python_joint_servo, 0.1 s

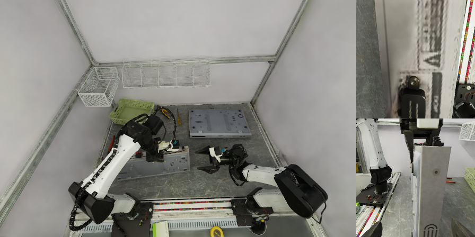R joints 29 76 16 61 -62 -1, 180 -38 195, -1 100 1, 100 1 3, 78. L joints -31 78 85 -86 13 53, 191 146 234, 3 -29 -96, -100 -7 0, 38. Camera -111 64 885, 63 -1 -77, -3 -100 -2
right.servo_j([0.498, 1.335, 0.286, 1.068, -1.086, -0.018])
right.gripper.move(0.078)
left.servo_j([-0.548, 1.363, 1.485, -1.505, 0.222, 0.924])
left.gripper.move(0.038)

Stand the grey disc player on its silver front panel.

right.servo_j([0.485, 1.388, 0.250, 1.120, -1.086, 0.000])
left.servo_j([-0.583, 1.330, 1.439, -1.445, 0.238, 0.968])
left.gripper.move(0.031)
